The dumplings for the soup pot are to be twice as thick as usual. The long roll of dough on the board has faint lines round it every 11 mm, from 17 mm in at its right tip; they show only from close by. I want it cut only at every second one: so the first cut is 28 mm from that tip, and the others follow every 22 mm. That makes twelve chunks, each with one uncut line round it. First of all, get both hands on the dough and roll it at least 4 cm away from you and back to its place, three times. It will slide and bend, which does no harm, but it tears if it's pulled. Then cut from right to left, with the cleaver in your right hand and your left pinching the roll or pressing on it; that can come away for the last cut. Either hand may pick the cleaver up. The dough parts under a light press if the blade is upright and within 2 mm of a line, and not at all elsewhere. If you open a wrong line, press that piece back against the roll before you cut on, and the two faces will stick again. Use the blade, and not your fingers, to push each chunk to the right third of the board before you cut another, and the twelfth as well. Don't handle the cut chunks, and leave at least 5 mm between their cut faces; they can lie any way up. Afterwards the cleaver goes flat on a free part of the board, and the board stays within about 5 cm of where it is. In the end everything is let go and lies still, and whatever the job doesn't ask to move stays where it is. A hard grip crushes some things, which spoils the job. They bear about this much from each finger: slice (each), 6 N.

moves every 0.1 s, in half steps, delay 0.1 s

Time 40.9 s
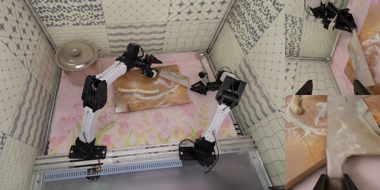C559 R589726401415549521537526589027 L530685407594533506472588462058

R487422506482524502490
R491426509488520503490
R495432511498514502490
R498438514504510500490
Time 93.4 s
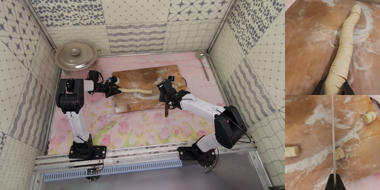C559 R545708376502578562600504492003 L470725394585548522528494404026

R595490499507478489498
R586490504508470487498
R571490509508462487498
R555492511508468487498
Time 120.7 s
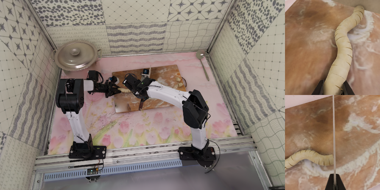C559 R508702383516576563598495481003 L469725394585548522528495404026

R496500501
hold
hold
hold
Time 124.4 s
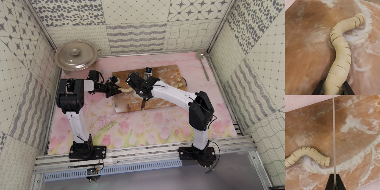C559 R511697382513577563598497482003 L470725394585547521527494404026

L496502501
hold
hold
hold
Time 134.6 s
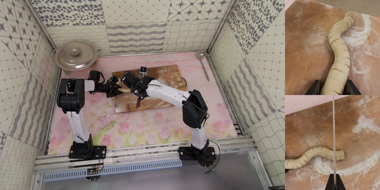C559 R503699385509577563599500485003 L471725394586547521526494404039

R512516497499500492498
R510514497499500492498
R510512497499500494498
R506510497
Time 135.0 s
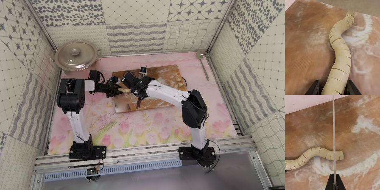C559 R504700385511577563599499485003 L471725394586547521526495404039

R504508497
R502504498
hold
hold
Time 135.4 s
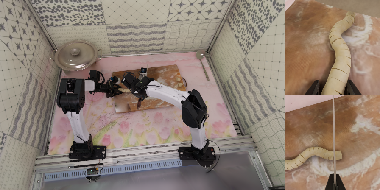C559 R505701384512577563599498485003 L471725394586547521526495404039

L500500498500500500495
L500500498500500500495
L500500498500500500495
L500498500500500500495
L500498500500500500495
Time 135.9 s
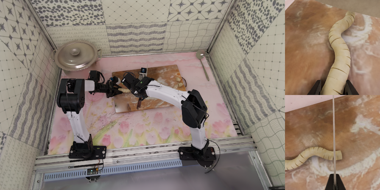C559 R505701384512577563599498485003 L471725394586547521526494404033

L500498500500500500495
L500498500500500500495
L500498500500500500495
L500498500500500500495
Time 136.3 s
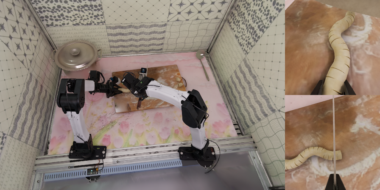C559 R505701384512577563599497485003 L471725394586547521526494404027

L500498500500500500495
L500498500500500500495
hold
L500498500500500500509
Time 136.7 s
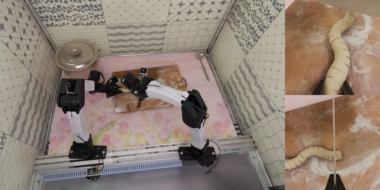C559 R505701384512577563599497485003 L471725394586547521526494404025

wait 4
R500506500
R498510500
R498514500
R498516502
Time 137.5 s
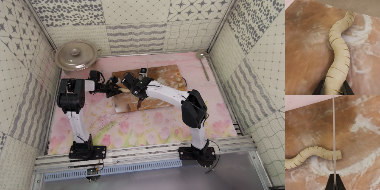C559 R505702384512577563599496485003 L471725394586547521526494404025

R498516502
R496514503
R496510503
R496508503
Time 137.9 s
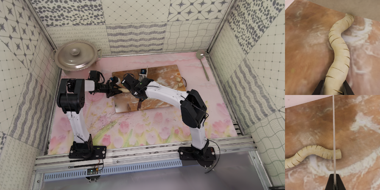C559 R505703384513577563599496485003 L471726393586547521526494404025

R496506503
R496506503
R496506503
R496506503
R496504503
R498504504
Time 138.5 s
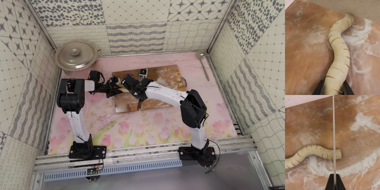C559 R505703384513577563599496485003 L471726393586547521526494404025

R498504504
R498504502
R498504502
R496504501
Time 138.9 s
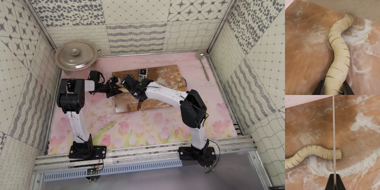C559 R505704384513576563599496485003 L471726393586547521527494404025

R496502501
R494502499
R498492500
R500484498
R500480498
R500476498
R498478498
R498478498
R498478498
R498478498
R496484498
R496488498
R496494498
R500498498
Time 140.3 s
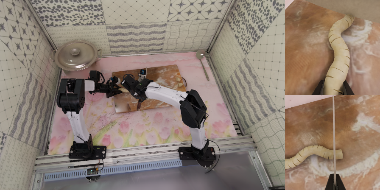C559 R504704384512576563599497485003 L471726393586547521527494404025

R500500498
R502504498
hold
R502502498
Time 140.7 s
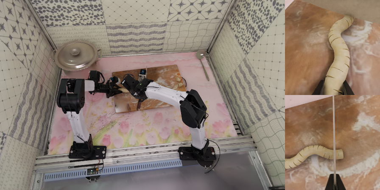C559 R504704384511577563599497485003 L471726393586547521527494404025

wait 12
R502502498
R500506500
R500510500
R500512500
R502516500
R502516500
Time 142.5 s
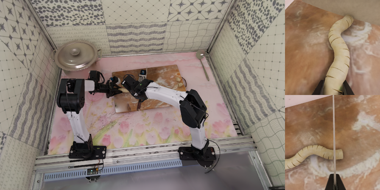C559 R504705384512577563599497485003 L471725393586547521527494404025

R502520498
R502524498
R502522496
R502520496
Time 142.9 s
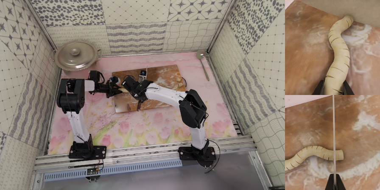C559 R504706385512576564599498485003 L471725393586547521527494404025

R501516494
R501514494
R501512494
R501512494
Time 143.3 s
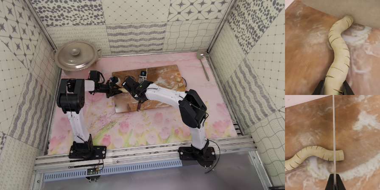C559 R504707385512575565599498485003 L471725393586547521527494404025

R501512494
R501510494
R502510496
R502510496
R501508494
R501508494
R500506496
R502504496
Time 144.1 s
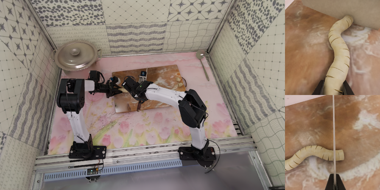C559 R505708385512576564599498485003 L471725393586547521527494404025

R502504496
R502502496
R502502496
R502502496
hold
R513498496498492498498
R523496495498486500498
R551496494498474498498
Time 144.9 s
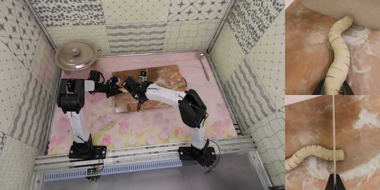C559 R505708385510576565599499486003 L471725393586547521527494404025

R572494491499462496498
R566494490497466492498
R583494494498474486498
R593494501502480484498
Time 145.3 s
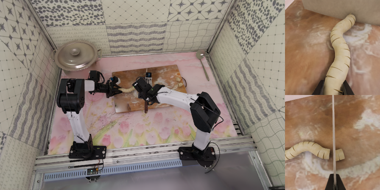C559 R512708383495577563600505502003 L471725393586547521527494404025

R601492500504482486498
R617492502504488482498
R620492507504490482498
R616490506506492483498
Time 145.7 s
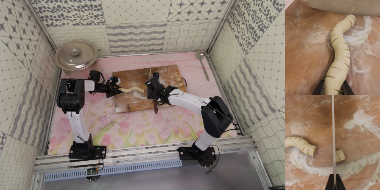C559 R524708382488578562599507511003 L471725393586547521527494404025

R618490506506492483498
R618490508506494483498
R616490508506494483498
R616490510506494485498
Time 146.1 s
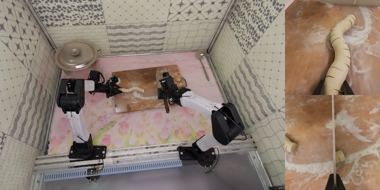C559 R539708383486578561599506516003 L471725393586547521527494404025

R614492508506494485498
R608492509506496487498
R580492506506496485498
R574492507506500485498
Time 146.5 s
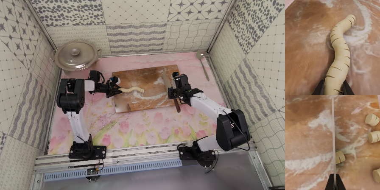C559 R551709384482578560598507520003 L471725393586547521527494404025

R569492508506502485498
R575492509506504485498
R573492509506506483498
R567492508506506483498
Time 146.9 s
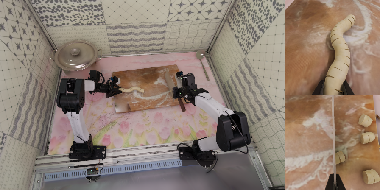C559 R557709384479578559597508523003 L471725393586547521527494404025

R560492507506508483498
R558492507506508483498
R558492507506508483498
R560492507506510483498
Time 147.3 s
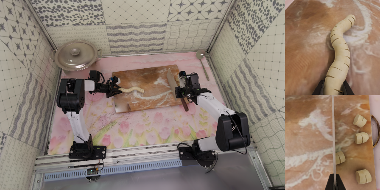C559 R559709385478578559597509524003 L471725393586547521527494404025

R560490507506510483498
R556490507506510483498
R550492506506512483498
R546492506506512483498
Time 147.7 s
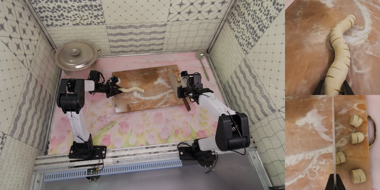C559 R562709385478578559596509525003 L471725393586547521527494404025

R544490505506512483498
R544490505506512483498
R544490505506512483498
R543490507506512483498
R539492507506512483498
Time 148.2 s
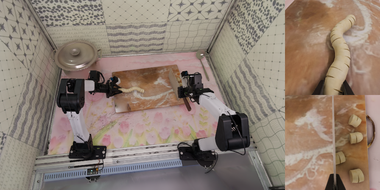C559 R563709385479578559597507525003 L471725393586547521527494404025

R532492506506512487498
R522492505505510491498
R513492506505506495498
R505492507
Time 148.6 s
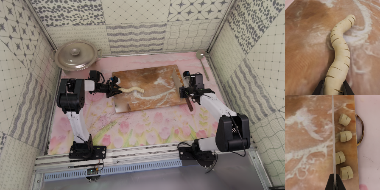C559 R567708385487579560598500521003 L471725393586547521527494404025

R499492506
R495492505
R493492505
R491494505
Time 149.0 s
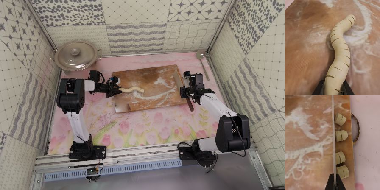C559 R568708385489579561598499520003 L471725393586547521527494404025

R491494505
R491494505
R491494505
R491494505
R491494505
R479484504503500504498
R469474502503502504498
R443452501504510502498
R421430502504514502498
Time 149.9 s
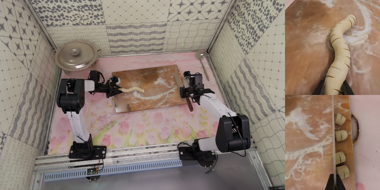C559 R566708385491579560599498517003 L471725393586547521527494404025

R398408508503524504498
R397398518505534505498
R409426517504542502498
R422458509500542500498
